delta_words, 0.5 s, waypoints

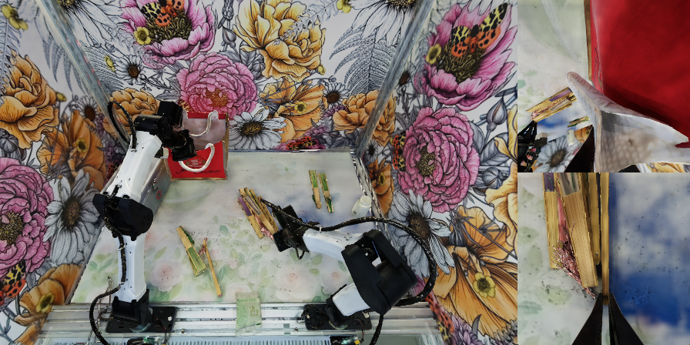R 89 855 398, -18 90 39, 91 0 42, 8. L -243 625 627, 25 86 44, -15 -41 90, 9. Camera 878, 0 76 65, 100 0 0

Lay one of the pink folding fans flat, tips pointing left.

R up 36 ccw 1 tipright 1 close 5 L left 3 down 45 near 1 tipnear 6 ccw 1 tipright 3 close 9
